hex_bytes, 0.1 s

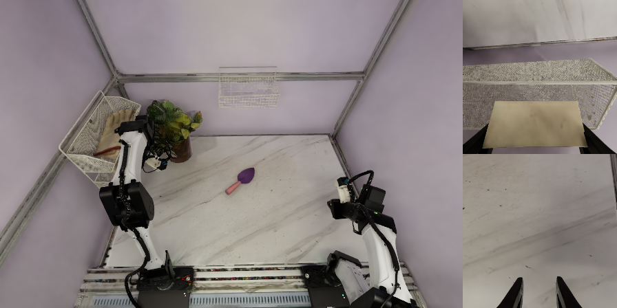R 411 757 360, -7 77 63, 100 1 9, 32. L -401 655 482, -58 82 4, -7 0 -100, 78. Camera 888, 0 77 63, 100 0 0

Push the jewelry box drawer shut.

800800800800800800A6582280486A7E98127F635C
